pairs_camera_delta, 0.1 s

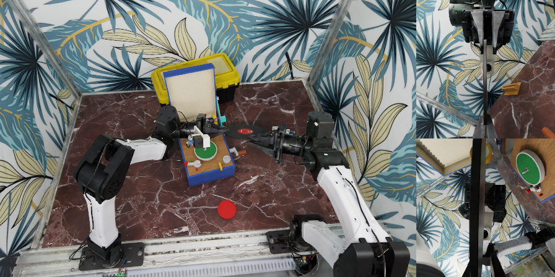R 136 3 731, -92 -15 36, 0 92 38, 16. L 54 -24 795, 99 3 -10, 1 93 36, 3. Camera 882, -1 -55 -84

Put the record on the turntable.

R: position x=+5 y=+1 z=-2 rotation rx=+0.0 ry=-0.1 rz=-0.1 grip=+1 | L: grip=-3
